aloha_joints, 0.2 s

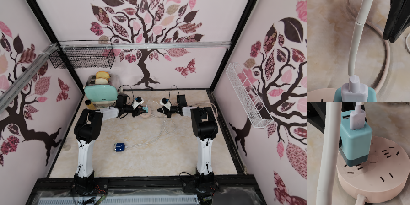R joints 7 125 76 2 -62 -43, 461 -95 82, 21 92 -34, 98 -22 0, 0. L joints -17 128 83 5 50 30, 471 15 78, 23 -88 -42, -96 -27 4, 26. Camera -123 -56 869, 64 0 -77, -2 -100 -1
[-0.303, 2.236, 1.454, 0.087, 0.880, 0.523, 0.29, 0.128, 2.175, 1.329, 0.033, -1.082, -0.752, 0.00]

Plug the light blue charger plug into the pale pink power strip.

[-0.295, 2.256, 1.441, 0.226, 0.942, 0.479, 0.00, 0.128, 2.175, 1.329, 0.033, -1.082, -0.752, 0.00]
